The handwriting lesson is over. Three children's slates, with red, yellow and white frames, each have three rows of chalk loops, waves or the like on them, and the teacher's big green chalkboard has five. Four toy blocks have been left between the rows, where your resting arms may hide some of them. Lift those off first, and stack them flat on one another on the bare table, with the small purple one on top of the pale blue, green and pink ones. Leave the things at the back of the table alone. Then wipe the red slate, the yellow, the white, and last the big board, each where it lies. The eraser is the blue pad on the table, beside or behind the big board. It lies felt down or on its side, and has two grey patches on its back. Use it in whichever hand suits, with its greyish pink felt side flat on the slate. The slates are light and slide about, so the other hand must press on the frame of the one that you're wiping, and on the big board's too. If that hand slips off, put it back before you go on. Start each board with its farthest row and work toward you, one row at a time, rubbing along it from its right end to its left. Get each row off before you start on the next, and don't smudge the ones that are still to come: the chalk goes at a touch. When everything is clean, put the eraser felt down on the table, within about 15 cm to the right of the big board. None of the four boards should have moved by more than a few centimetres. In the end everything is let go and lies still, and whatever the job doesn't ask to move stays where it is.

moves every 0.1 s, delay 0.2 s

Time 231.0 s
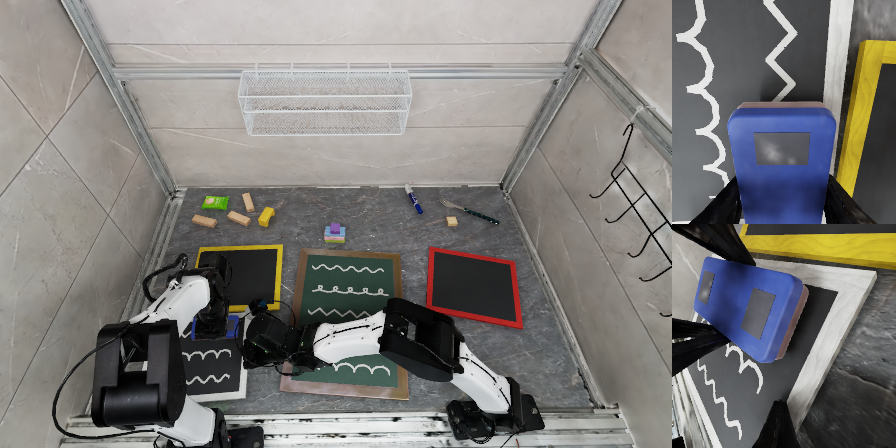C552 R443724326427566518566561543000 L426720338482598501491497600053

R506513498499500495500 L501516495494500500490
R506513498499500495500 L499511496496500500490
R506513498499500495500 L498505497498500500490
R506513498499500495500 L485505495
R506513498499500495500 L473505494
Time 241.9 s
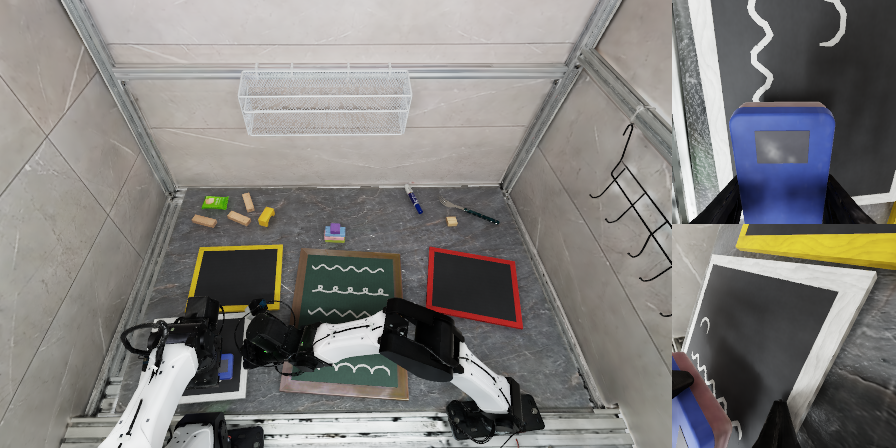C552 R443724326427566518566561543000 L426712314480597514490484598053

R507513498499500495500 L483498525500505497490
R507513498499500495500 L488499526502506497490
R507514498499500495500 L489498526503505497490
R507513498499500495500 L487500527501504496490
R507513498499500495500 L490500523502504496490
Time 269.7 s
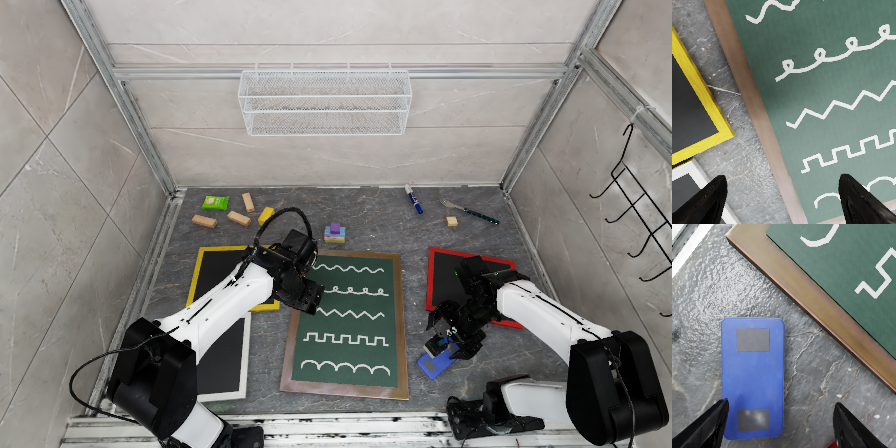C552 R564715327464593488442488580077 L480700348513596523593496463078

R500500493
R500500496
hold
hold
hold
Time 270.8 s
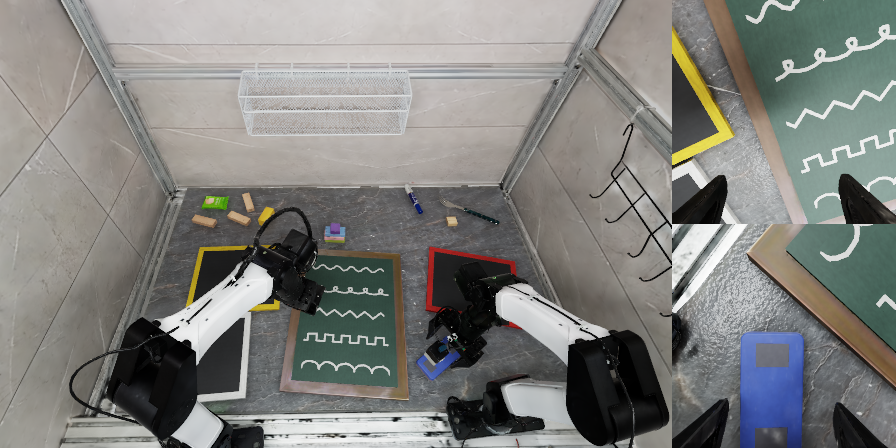C552 R564718322464591480441495581077 L480700348513596523593496463078

R501511503
R500508503
R501508503500499500500
R501507503
R501508503499500499500
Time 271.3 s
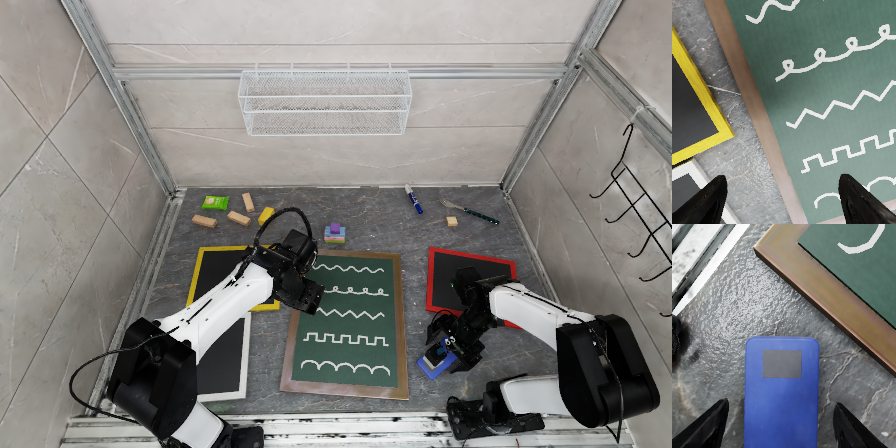C552 R564722321465591477441498581077 L480700348513596523593496463078

R501508502
R501506503
R501504503
R500503503
R500502503
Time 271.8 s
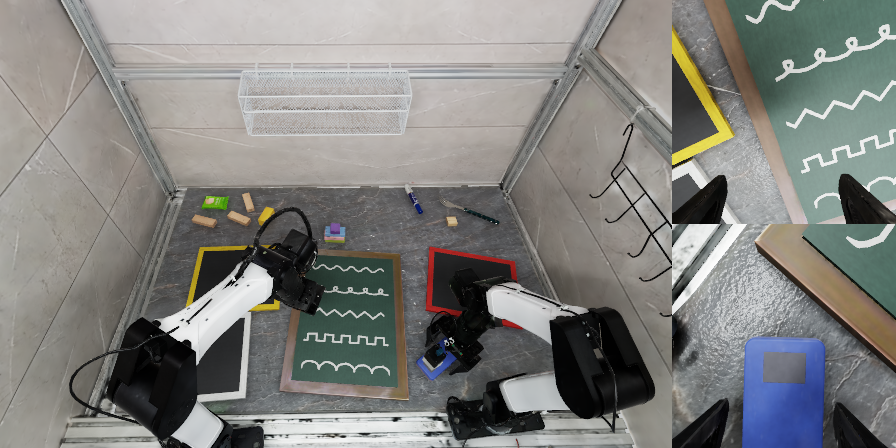C552 R564724321466591475440499580077 L480700348513596523593496463078

R501502503
R501502503
R501502502
R501501502
hold
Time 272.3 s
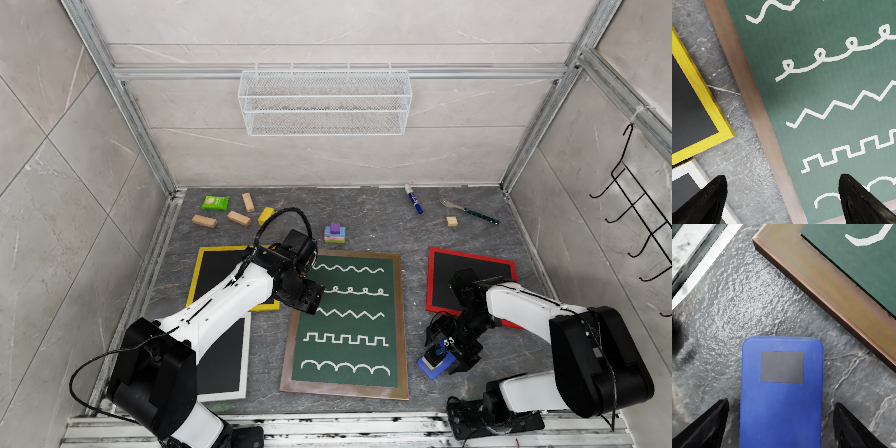C552 R564724321466591475440499580077 L480700348513596523593496463078

hold
hold
R501500500499500500460
R501500500499500500460
R501500501500500500479
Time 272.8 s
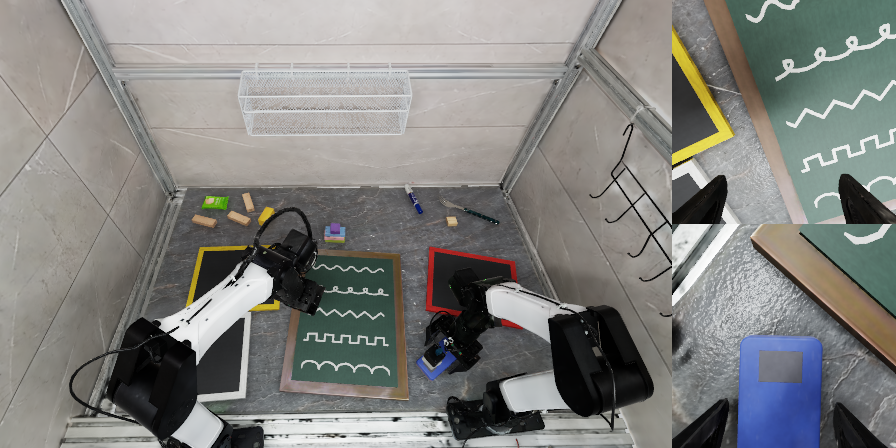C552 R564724321466591475440499580059 L480700348513596523593497463078

R501500501500500499485
R500500500500500499486
R500500500500500500486
R499486505504500501490 L499504501501500496460
R498472510509500502490 L497508502502500491460
R496460514513500503490 L498510504503500487460
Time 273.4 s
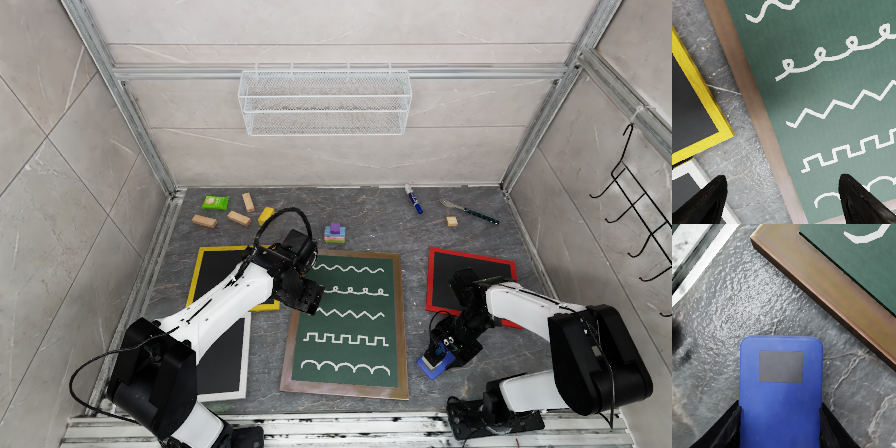C552 R564724321465591475441499581053 L480700348513597523593496463059

R489462524511504503490 L502508509505501484462
R483472528505508502490 L507506513506502481472
R480482531501511501490 L509505514507503481495
R477486534500513501490 L509505514507503481500
R474486540501515502490 L510503514508504480500
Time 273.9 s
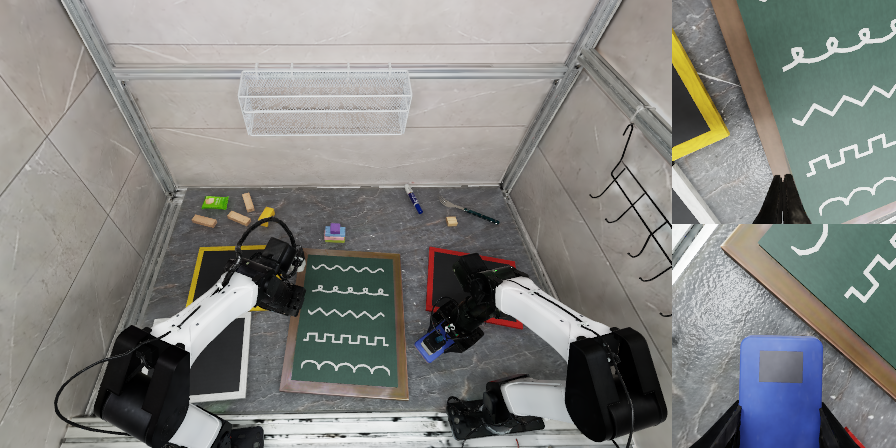C552 R561713330463592487445489583053 L475707347526594522593482467000

R473486543502516503490 L510502513508504480500
R472486545503516503490 L509502514509504480500
R471485545503516504490 L509502514509504480500
R471485544503515504490 L509501514509504480500
R471485545503516504490 L509502514509504480500
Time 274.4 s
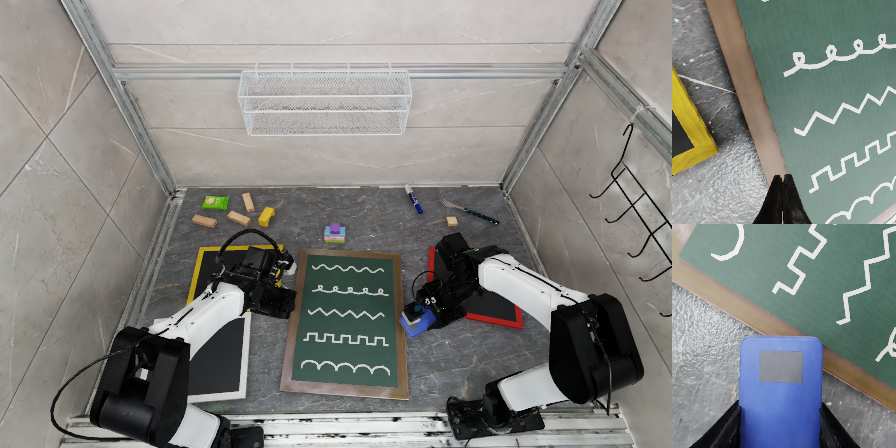C552 R553710344462592491460492591053 L474712348544586525588464468000

R471484545503516504490 L509505514508504480500
R471484545503515505490 L509508512507505481500
R471483546503515505490 L508510512507505481500
R470483546503515505490 L508509511508505480500
R470483545503515505490 L507509512508505480500
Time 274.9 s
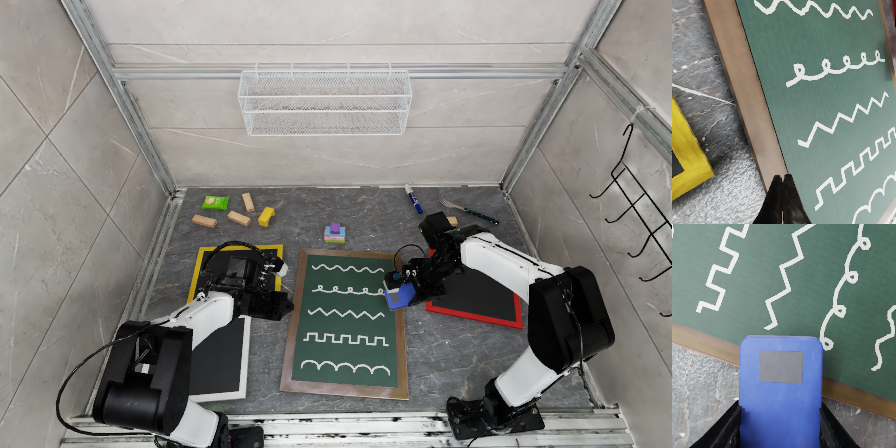C552 R544708359459591497477493597053 L473716350560575528579448468000

R470484545504515505490 L508503510508505485500
R471486544504514505490 L509497509507505490500
R473487541504513506490 L510492508507505493500
R478488533504510505490 L508493506506504495500
R481491528505508505490 L507495505505504496500
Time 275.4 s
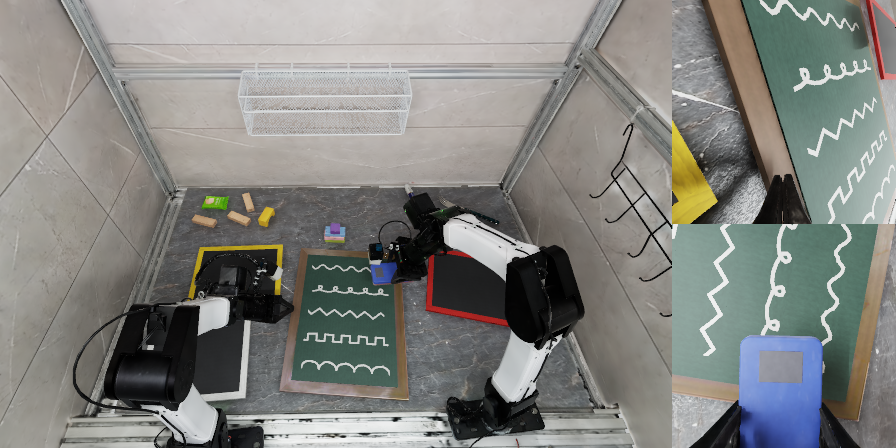C552 R537706373458591503492493599053 L473720352570565530572439466000

R482494524505507505490 L506497504504503496500
R482495523506506505490 L505498503503503497500
R483495522506504505490 L503500502
R483493522507503505490 L502500501
R484491522508503505490
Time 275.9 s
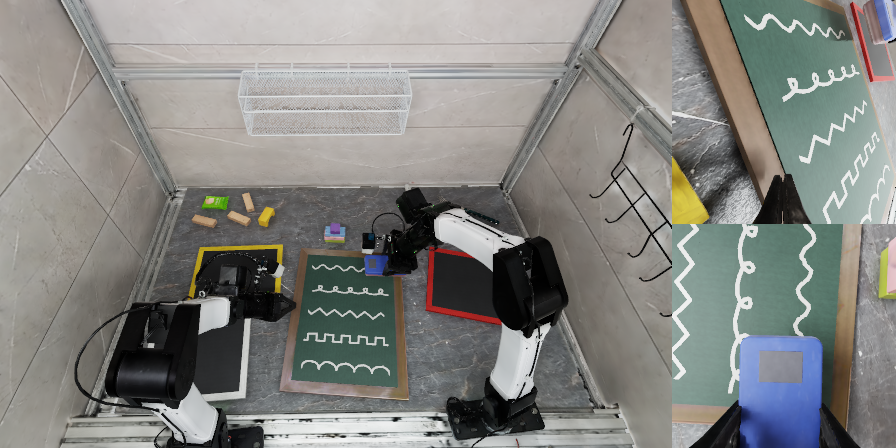C552 R533709379457590505502496600053 L475719353573561530568438462000

R484490522508503505490
R484490521508503505490
R484491521507502505490
R486489518507501505490
R487488516507501505490
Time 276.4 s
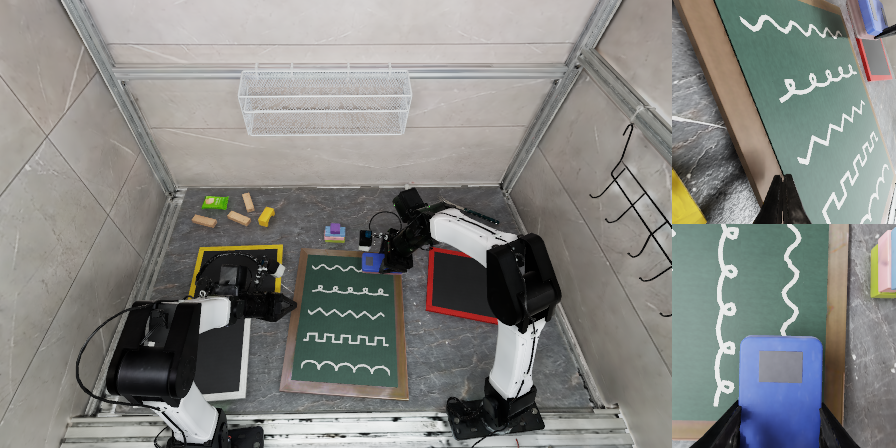C552 R532711382457590507506495600053 L475719353573561530568438461000

R488486514507500504490
R488486513507500504490
R488486513507500504490
R488486512507500504490
R490488511507500504490
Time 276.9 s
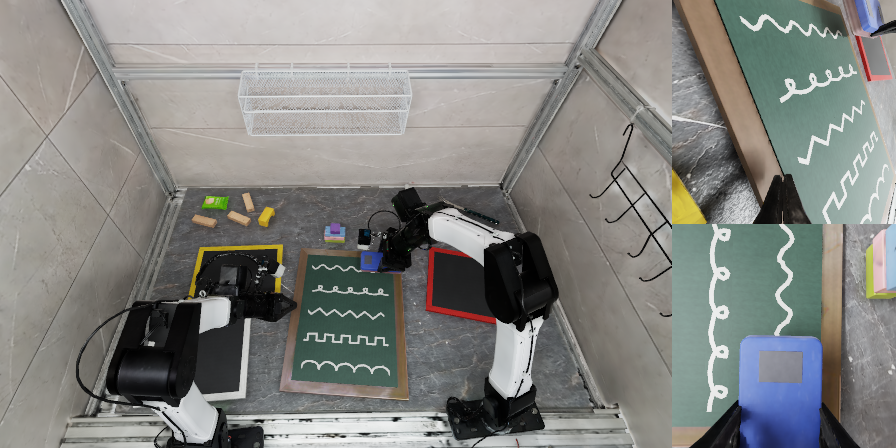C552 R531711383456590508507495600053 L475719353573561530568438461000

R493490508505500503490
R496493505503500502490
R498494503
R499495501
R500497500
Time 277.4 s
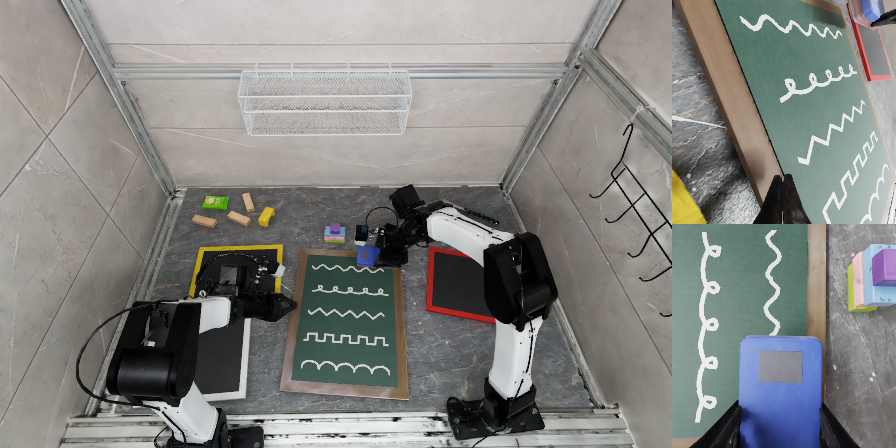C552 R529709386454588512507490599053 L475719353573561530568438461000

R500497499
R500497499
R500497499
R500497499
R500498499
R500498499
R500498499
R500498499
R500498499
R500498499
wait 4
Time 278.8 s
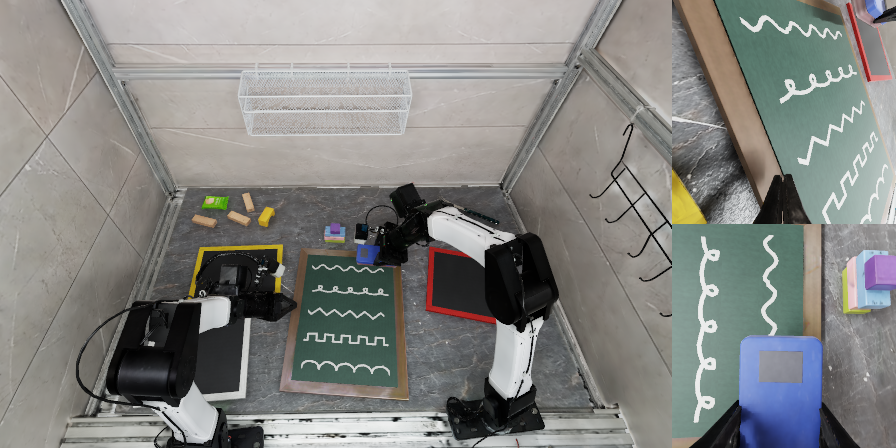C552 R528708387454588513507489599053 L475719353573561530568438461000

R496505498498500500490 L500508498497500501500
R492509498497500499490 L500514496495500501500
R492509498497500499490 L500514496495500501500
R490513499496500499490 L500512495496500501500
R491517499495500498490 L500508497
R492521499494501497490 L500507497498500500500
R494523498494501497490 L500507497
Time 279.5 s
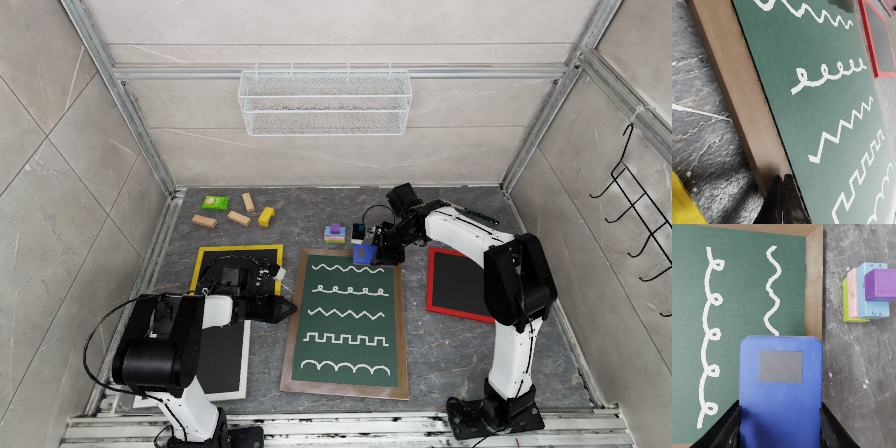C552 R526707386453587513506488599053 L475722352573562528568436464000

R496523498494501497490 L500509496
R496523499494501497490 L499510495497500501500
R495523499494501497490 L499512495497500501500
R494524499494501497490 L498514494496499502500
R496522498494501497490 L498514493496499502500
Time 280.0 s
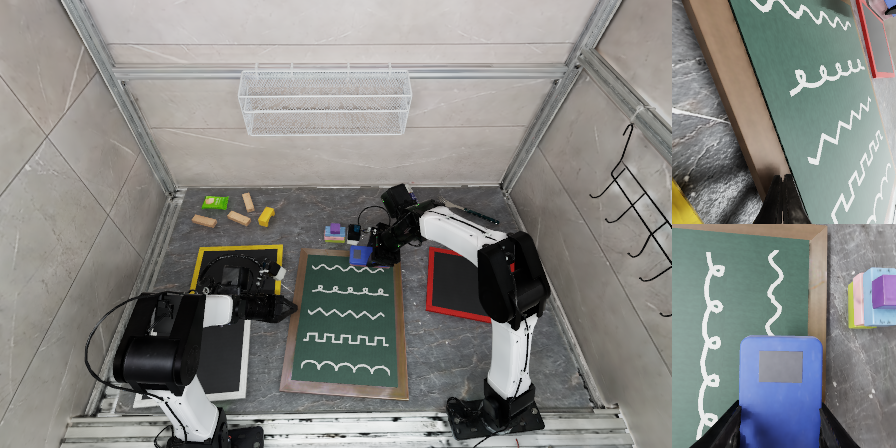C552 R523709386453588511506491599053 L475722353574561527567435463000

R498520499495501497490 L497514493496499503500
R500518499496501497490 L497514493496499503500
R500517499496501497490 L497514493496499503500
R500517499496501497490 L497514493496499503500
R500517499496501497490 L497514493495499503500
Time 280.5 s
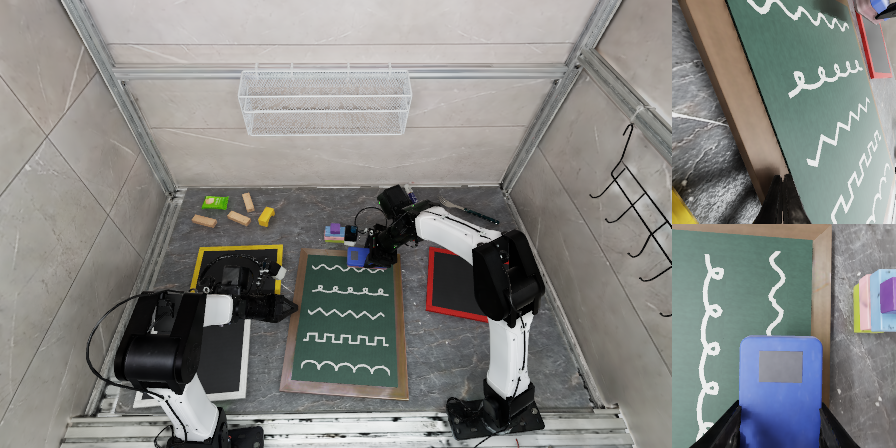C552 R522710386454588509506492600053 L475722353575560527566435463000

R501516499497501497490 L497514492495499504500
R502511499498501498490 L497514492495499504500
R502504500 L496514492495499504500
R502501501 L496514492495499504500
R502501501 L497513492496499504500
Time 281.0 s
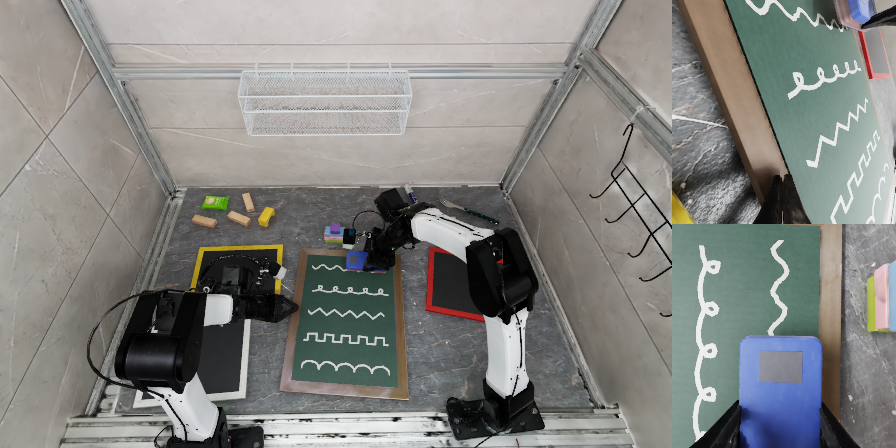C552 R521714385455589506506496600053 L475722353575560527566434463000

R502501501 L497513492496499504500
L497513492495499504500
L497513492496499504500
L497513492496499504500
R502511498497500499490 L497513492495499504500
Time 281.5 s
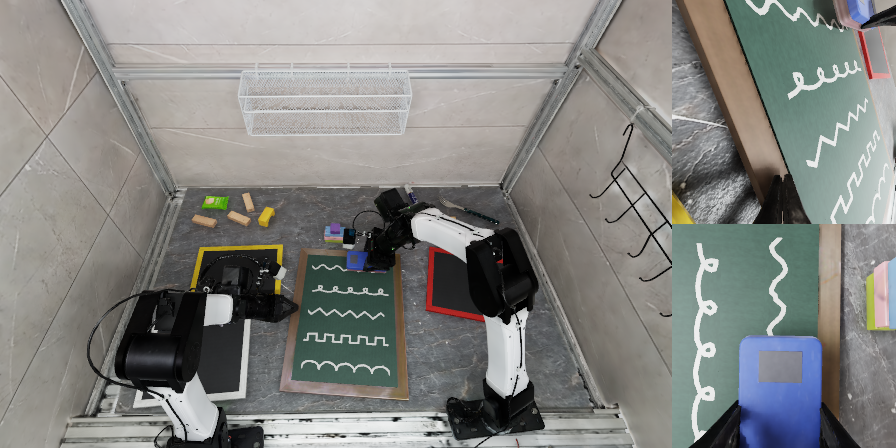C552 R522714386456589507507496600054 L475722353575560527566434463000

R503522497495500497490 L497513492496499504500
R503529496494500496490 L497513492496499504500
R503529495493500496490 L497513492496499504500
R503523496495500497490 L497513492496499504500
R503522495495500497490 L497513492496499504500
R501512497497500498490 L497513492495499504500
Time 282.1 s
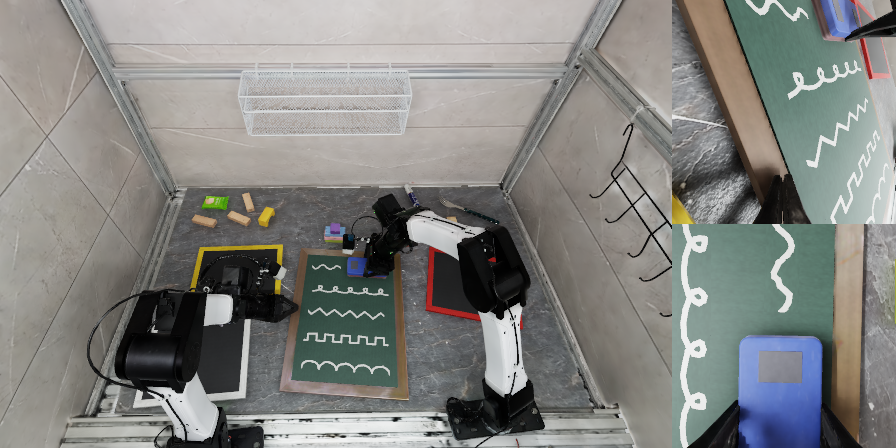C552 R522721385458591502507500600055 L475722353575560527566434463000

R498501499500500500490 L497513492496499504500
R484501500 L497513492496499504500
R471502500 L497513492496499504500
R458502501 L497513492495499504500
R455502500 L497513492495499504500
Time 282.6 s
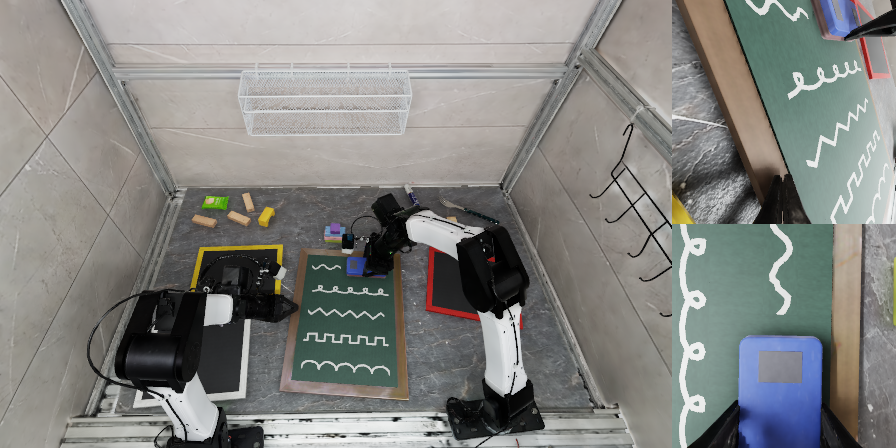C552 R519721385458591503507500600055 L475722353575560527566434463000

R457502500 L497513492496499504500
R460502500 L497513492496499504500
R468500500498502498490 L497513492496499504500
R474497500498502497490 L497513492496499504500
R489512497496502495490 L497513492496499504500
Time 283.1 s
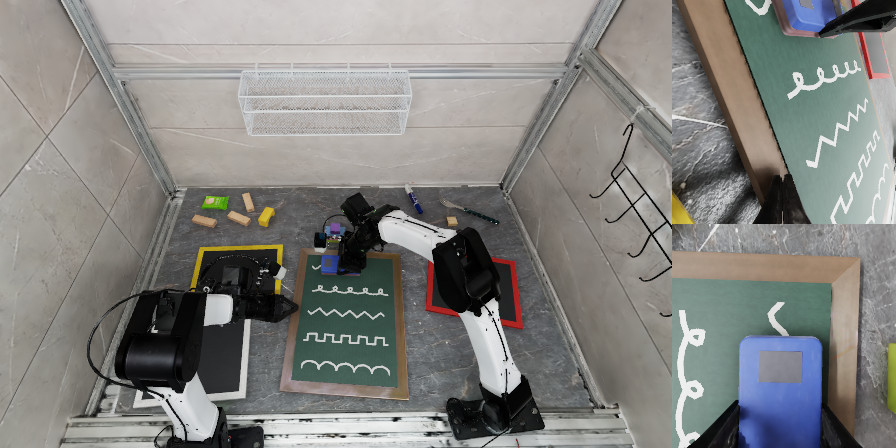C552 R500721387457590503505499600055 L475722353575560527566434463000

R502527495494502494490 L497513492496499504500
R508529493493501494490 L497513492495499504500
R509526494494501494490 L497513492495499504500
R509526494495501494490 L497513492496499504500
R509506496499501497490 L497513492495499504500
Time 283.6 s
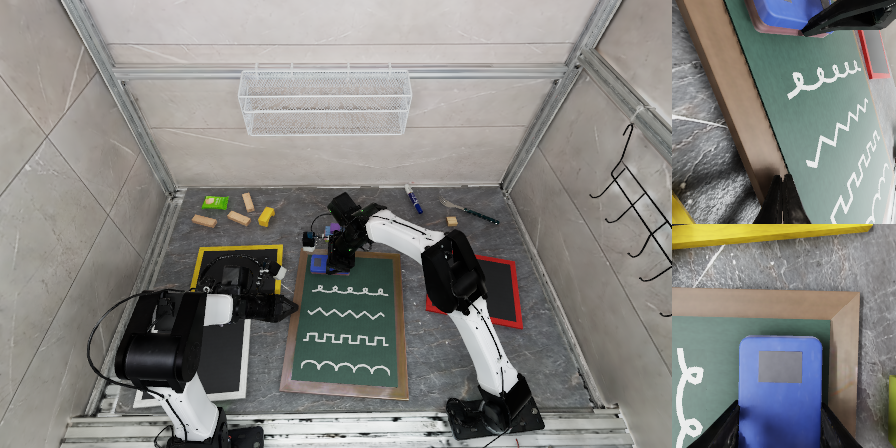C552 R496721387457590503506500600055 L475722353575560527566434463000

R508485499502501501490 L497513492496499504500
R512464500506501504490 L497513492496499504500
R515444501510501507490 L497513492496499504500
R524441498511500508490 L497513492496499504500
R530445497512500509490 L497513492495499504500
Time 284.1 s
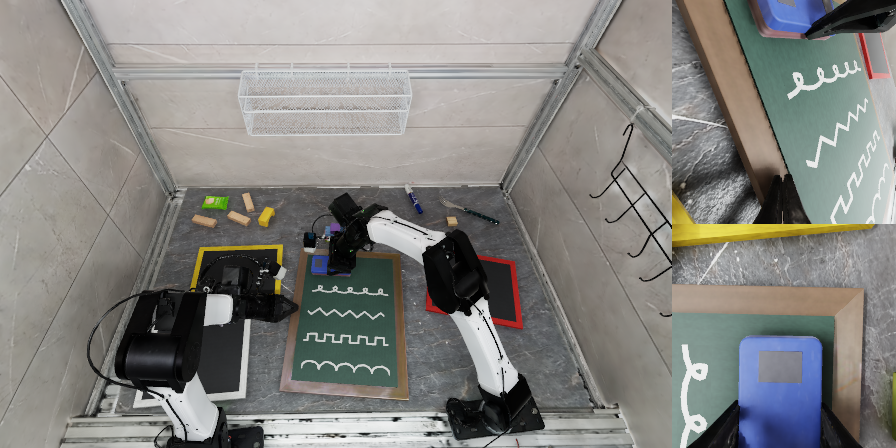C552 R498719385458591503506500600055 L475722353575560527566434463000

R533460493511499507490 L497513492496499504500
R533477486508499505490 L497513492496499504500
R531486482507498505490 L497513492495499504500
R530488478507497505490 L497513492495499504500
R530486479507497505490 L497513492496499504500
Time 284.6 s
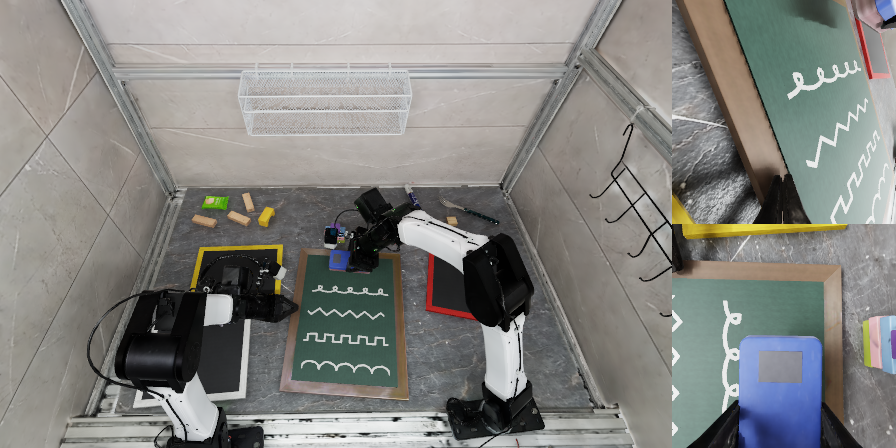C552 R513708379455589510509493599055 L475722353575560527566434463000

R527484481508497506490 L497513492496499504500
R522485484507497506490 L497513492495499504500
R509495488504497505490 L497513492496499504500
R497502494501497503490 L497513492496499504500
R491507496499497503490 L497513492495499504500
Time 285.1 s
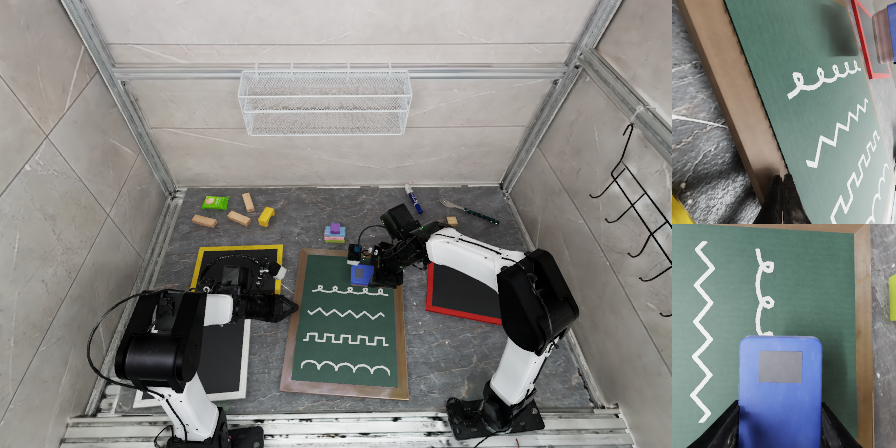C552 R525708370455589513509490599055 L475722353575560527566434463000

R490509497498498502490 L497513492496499504500
R489512496497498501490 L497513492495499504500
R489511496497498501490 L497513492495499504500
R490508498497499501490 L497513492496499504500
R490505500 L497513492496499504500
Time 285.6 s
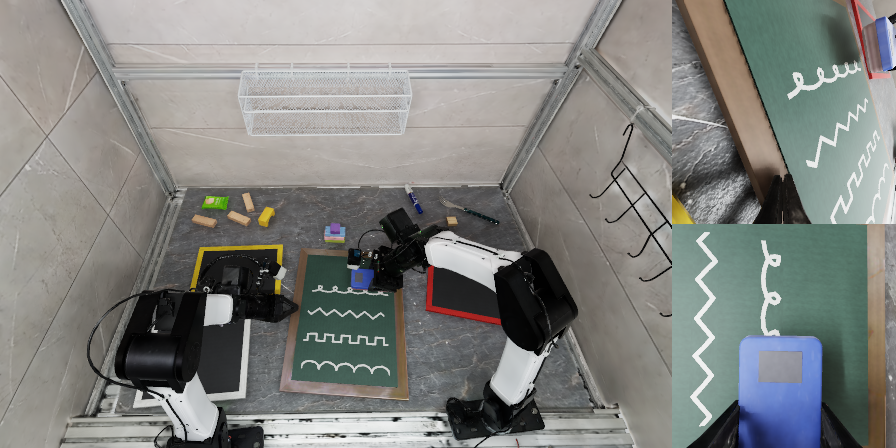C552 R524712369456589510507493599055 L475722353575560527566434463000

R490504502499499502490 L497513492496499504500
R489502503499499502490 L497513492495499504500
R490499503 L497513492496499504500
R491497503500500503490 L497513492496499504500
R493495502501500503490 L497513492495499504500
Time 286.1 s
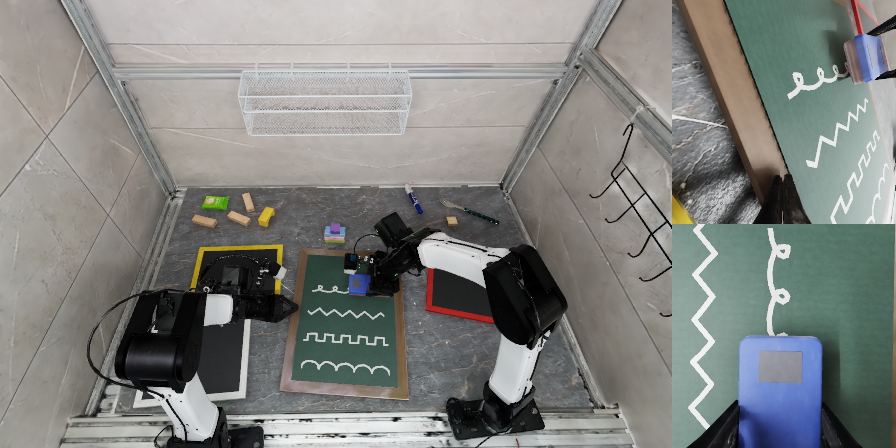C552 R523716368458590506507496600055 L475722353575560527566434463000

R494495502501499503490 L497513492496499504500
R494495502501499503490 L497513492496499504500
R494495502501499503490 L497513492496499504500
R494495502501499503490 L497513492496499504500
R494496501 L497513492495499504500
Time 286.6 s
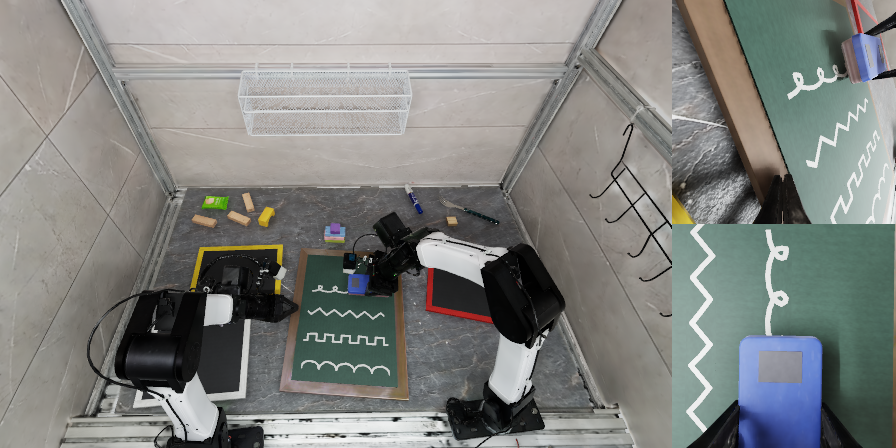C552 R522716368458590507508496600055 L475722353575560527566434463000

R495496501 L497513492496499504500
R498498500 L497513492496499504500
L497513492496499504500
L497513492495499504500
L497513492496499504500
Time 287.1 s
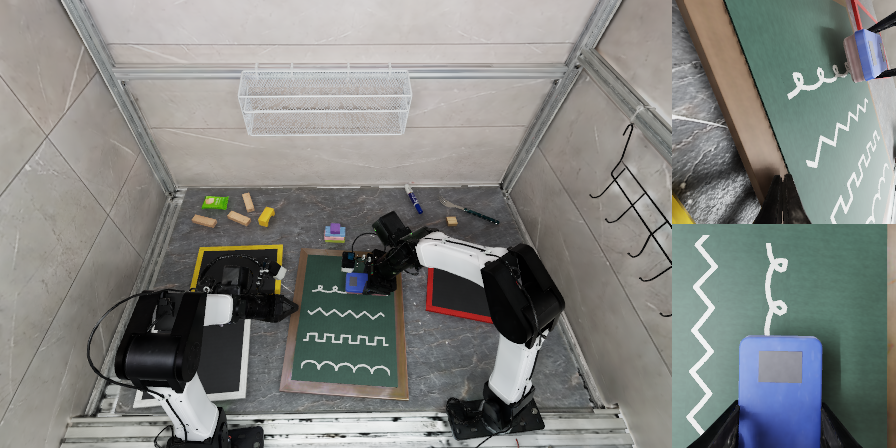C552 R521715369455589507507496600055 L475722353575560527566434463000

L497513492496499504500
R502511499497500498490 L497513492496499504500
R503521497495500496490 L497513492496499504500
R504527496494500495490 L497513492495499504500
R505528494493500495490 L497513492495499504500
R505523495494500496490 L497513492496499504500
R505522495495500496490 L497513492496499504500
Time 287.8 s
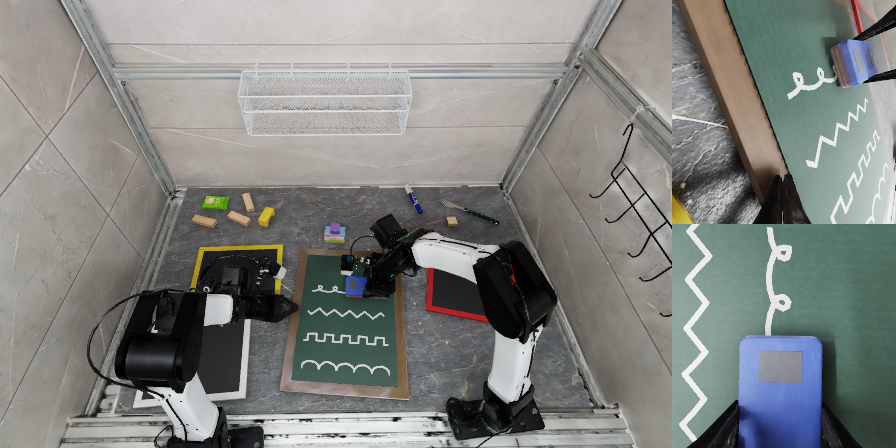C552 R521721368458591503507500600055 L475722353575560527566434463000

R503512496497500497490 L497513492495499504500
R500503497499500499490 L497513492495499504500
R487503498 L497513492496499504500
R473504498 L497513492496499504500
R461504499 L497513492496499504500
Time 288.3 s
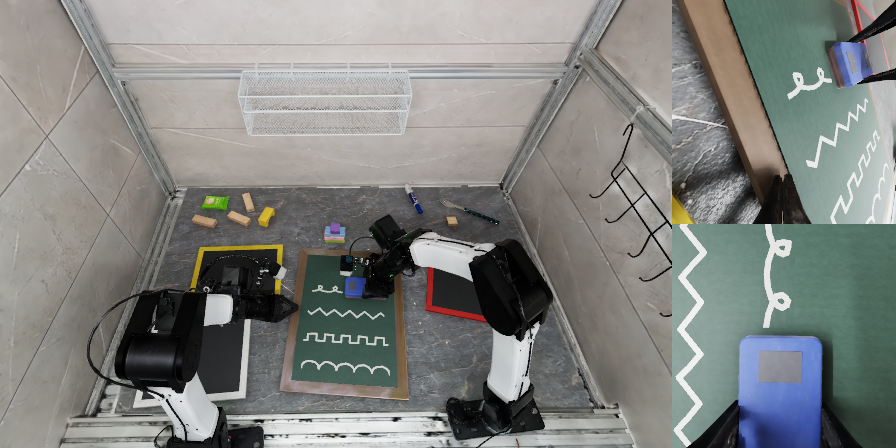C552 R520721368458591503507500600055 L475722353575560527566434463000

R460505499 L497513492495499504500
R463505501499502497490 L497513492496499504500
R466506503499503496490 L497513492496499504500
R474504503500504495490 L497513492495499504500
R481503501500504494490 L497513492496499504500
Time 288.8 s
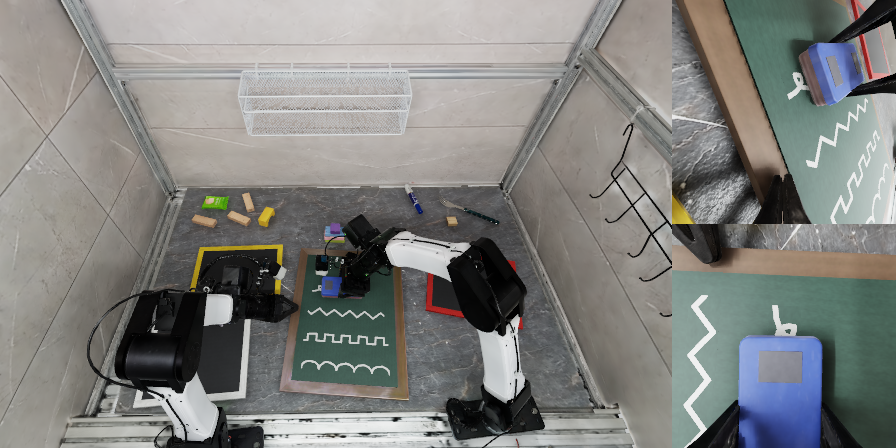C552 R501720369454589502503500600055 L475722353575560527566434463000

R497518498497504491490 L497513492496499504500
R509533496495503489490 L497513492496499504500
R515534496495503489490 L497513492496499504500
R515526496496503490490 L497513492495499504500
R514507499499503495490 L497513492496499504500
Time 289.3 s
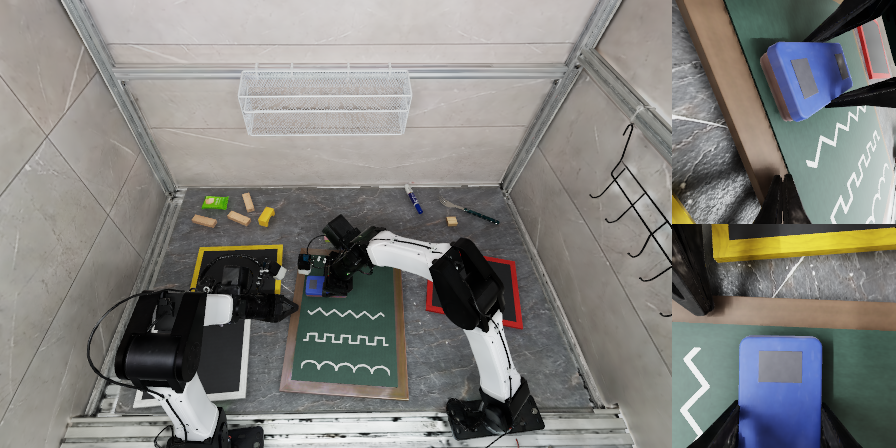C552 R494721369456590502504500600055 L475722353575560527566434463000

R513488501503502499490 L497513492496499504500
R517468503507502503490 L497513492496499504500
R520448503510502506490 L497513492495499504500
R529448500511502507490 L497513492495499504500
R536458495511501506490 L497513492496499504500
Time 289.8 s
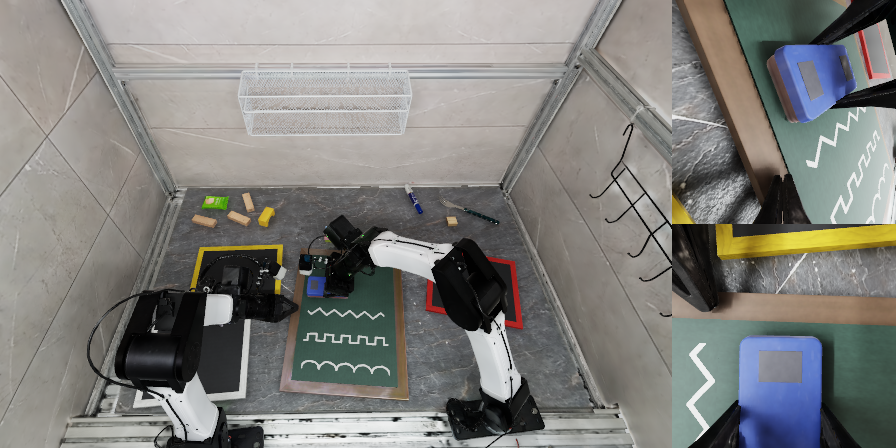C552 R496717368455589503505499600054 L475722353575560527566434463000

R539479488508500503490 L497513492496499504500
R539495482505500501490 L497513492495499504500
R536500479505499501490 L497513492495499504500
R535498478505499502490 L497513492496499504500
R534495478505499503490 L497513492496499504500
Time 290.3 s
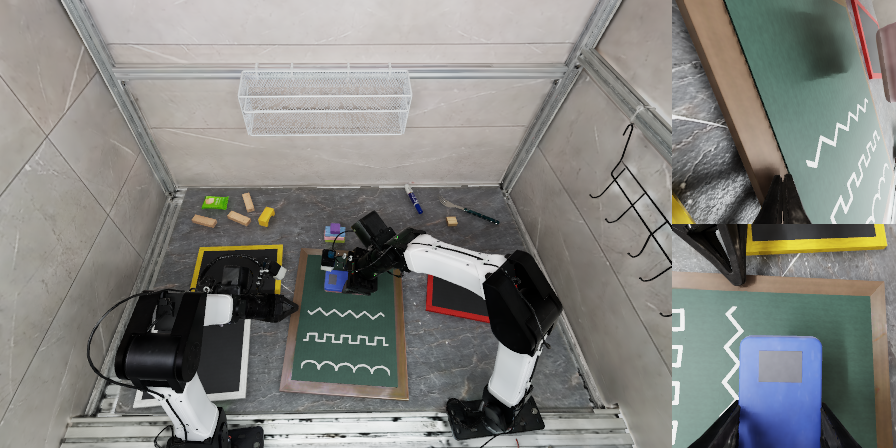C552 R510707362451586511508492599054 L475722353575560527566434463000

R532494480506499503490 L497513492496499504500
R529497481505499502490 L497513492496499504500
R517507486502499500490 L497513492495499504500
R506513491499499498490 L497513492496499504500
R500517494498500497490 L497513492496499504500
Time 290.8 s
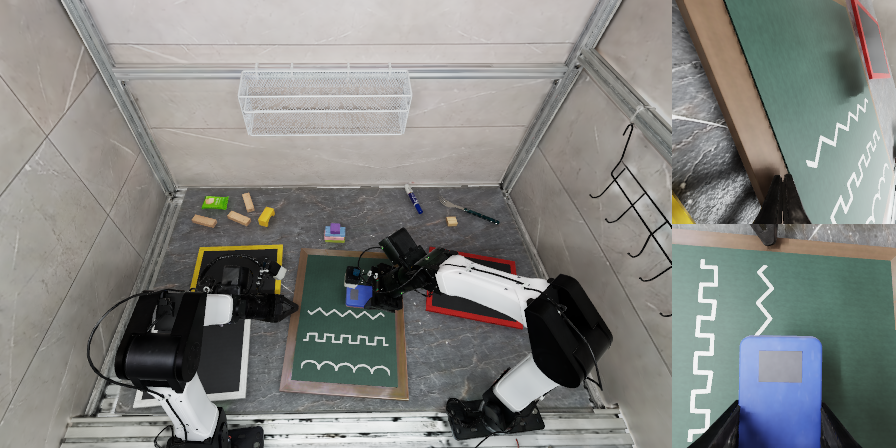C552 R522706353449585513507489599054 L475722353575560527566434463000

R499520495497500496490 L497513492496499504500
R499521495496500496490 L497513492495499504500
R499519497496501496490 L497513492495499504500
R499516498497501496490 L497513492496499504500
R497513499498501497490 L497513492496499504500
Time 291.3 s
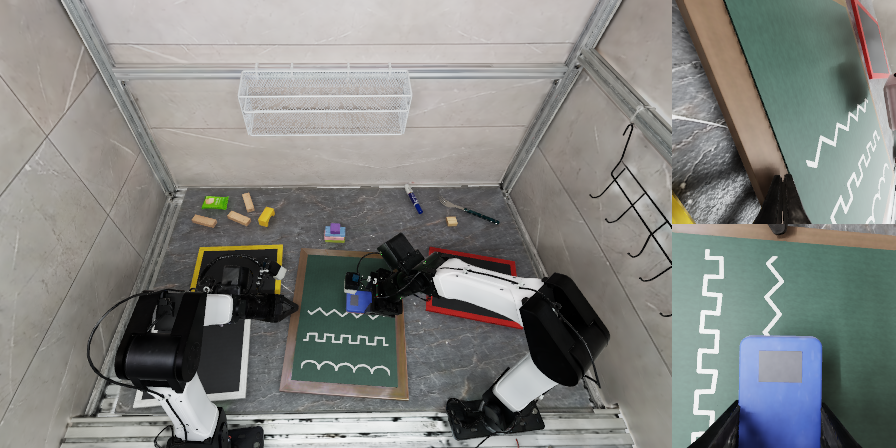C552 R521711352451587509506493600054 L475722353575560527566434463000

R496511500498501497490 L497513492496499504500
R497509502499501497490 L497513492496499504500
R498505503 L497513492496499504500
R500503503 L497513492496499504500
R500502502 L497513492496499504500
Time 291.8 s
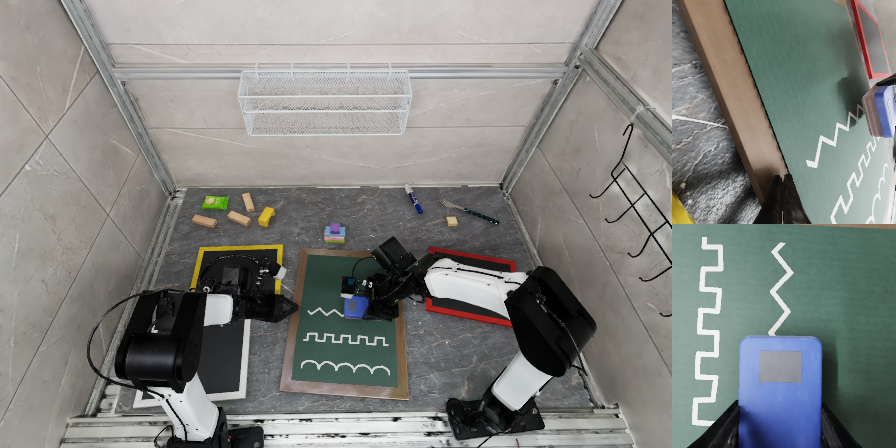C552 R519715351453588506506497600054 L475722353575560527566434463000

R501502502 L497513492496499504500
R501503502 L497513492496499504500
R501502503 L497513492496499504500
R501502503 L497513492496499504500
R501501502 L497513492496499504500
L497513492496499504500
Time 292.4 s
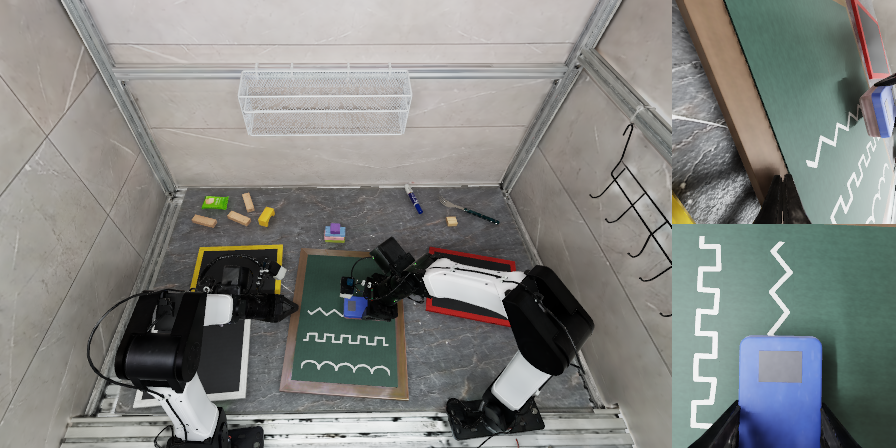C552 R519715351454589506506496600054 L475722353575560527566434463000

L497513492495499504500
L497513492495499504500
L497513492496499504500
L497513492496499504500
R501510498497500498490 L497513492496499504500
R502519496495500496490 L497513492496499504500
R503523495494500495490 L497513492496499504500
